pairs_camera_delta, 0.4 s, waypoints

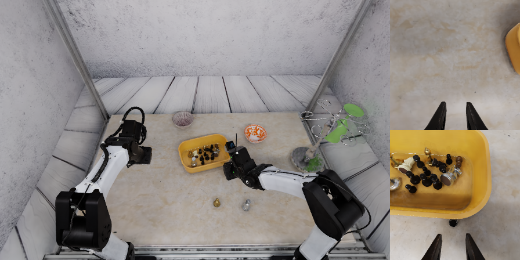R 152 159 943, -21 1 98, 94 -25 21, 32. L -214 118 885, 4 28 96, 100 5 -5, 24. Camera 887, -1 -66 -76

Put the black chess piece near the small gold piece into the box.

R: position x=-7 y=+17 z=+42 rotation rx=-0.6 ry=-0.1 rz=+0.2 grip=+1 | L: position x=+0 y=-1 z=+0 rotation rx=-0.1 ry=-0.7 rz=-0.1 grip=+1
